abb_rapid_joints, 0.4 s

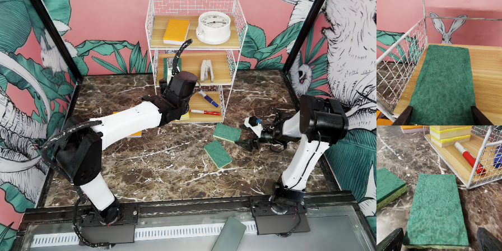R joints -15 110 35 5 -66 -69, 308 -225 24, 38 85 -38, 91 -41 0, 84. L joints -46 95 73 -3 -51 -21, 406 58 275, 95 11 -29, 12 -99 0, 56. Camera -190 38 838, 57 -4 -82, -6 -100 0
T_ROB_R: MoveAbsJ [-14.9,110.0,34.6,4.7,-66.5,-69.3], vmax, fine, tool0;
T_ROB_R: g_MoveTo 84.4;
T_ROB_L: MoveAbsJ [-46.2,95.5,72.9,-3.4,-51.1,-20.6], vmax, fine, tool0;
T_ROB_L: g_MoveTo 56.5;

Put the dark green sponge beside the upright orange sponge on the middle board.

T_ROB_R: MoveAbsJ [-13.9,111.1,33.4,7.7,-65.0,-68.0], vmax, fine, tool0;
T_ROB_R: g_MoveTo 84.6;
T_ROB_L: MoveAbsJ [-44.6,97.9,74.0,-0.9,-48.0,-19.7], vmax, fine, tool0;
T_ROB_L: g_MoveTo 16.2;
